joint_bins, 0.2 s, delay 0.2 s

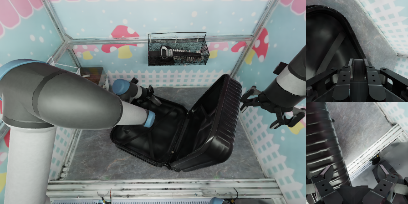R joints -204 -117 115 -89 -90 18, 330 -297 479, 2 0 -100, -67 -74 -1, 85. L joints -205 -48 105 -186 -106 -65, 681 53 188, 42 -50 -76, 41 -64 65, 19. Camera 82 46 880, 63 -1 -78, -2 -100 -1

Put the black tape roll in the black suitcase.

128 128 128 128 128 128 255 128 138 126 120 128 128 0
